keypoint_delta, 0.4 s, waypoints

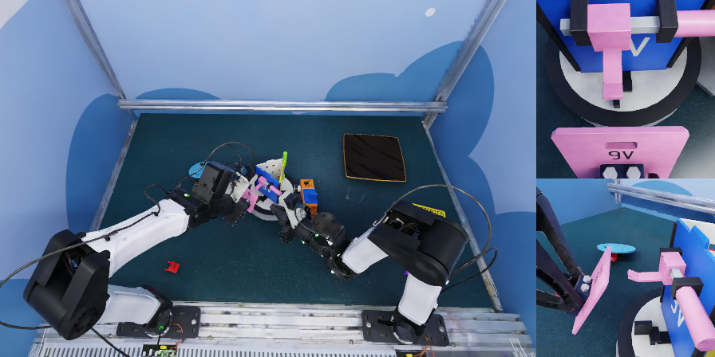R 15 733 401, -72 17 68, 69 1 73, 0. L -73 731 418, 43 77 47, 74 0 -68, 21. Camera 847, 0 82 57, 100 0 0

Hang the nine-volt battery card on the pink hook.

R500500500500500500500500500 L501501503493496517511495500
